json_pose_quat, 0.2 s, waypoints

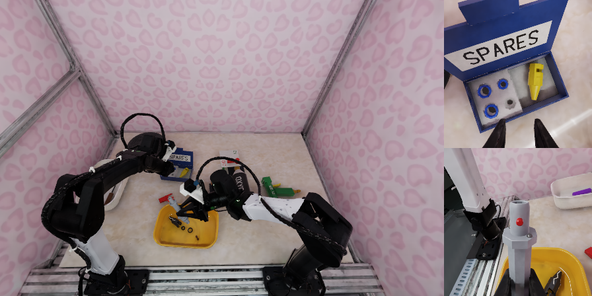R 179 89 179, -18 95 -27, 96 10 -28, 17. L 418 178 95, 43 -30 -85, -47 -88 8, 30. Camera -105 -28 828, 66 -4 -75, -2 -100 3
{"right": {"position": [0.179, 0.089, 0.179], "rotation": [0.517, -0.592, -0.533, -0.314], "gripper": 0.017}, "left": {"position": [0.418, 0.178, 0.095], "rotation": [0.101, 0.937, -0.223, 0.251], "gripper": 0.030}}

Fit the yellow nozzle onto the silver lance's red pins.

{"right": {"position": [0.179, 0.090, 0.180], "gripper": 0.000}, "left": {"position": [0.442, 0.132, 0.077], "rotation": [0.121, 0.913, -0.255, 0.294]}}
